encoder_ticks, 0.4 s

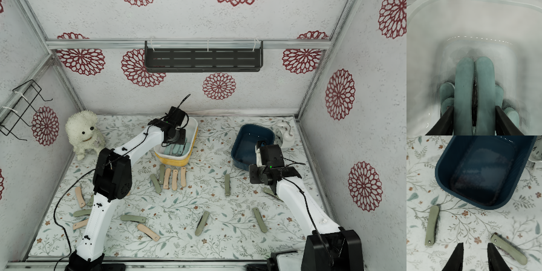R joints 6 74 49 -35 2 3, 326 -271 130, 56 3 -83, 6 -100 0, 31. L joints -27 140 122 -43 -14 -19, 542 64 75, 54 -5 -84, -9 -100 0, 45. Camera -130 -62 893, 64 0 -77, 0 -100 0
2114,2890,2610,1645,2065,2084,31,1738,3645,3442,1563,1890,1833,45

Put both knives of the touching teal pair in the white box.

2114,2890,2610,1645,2065,2084,32,1739,3646,3438,1563,1886,1833,0
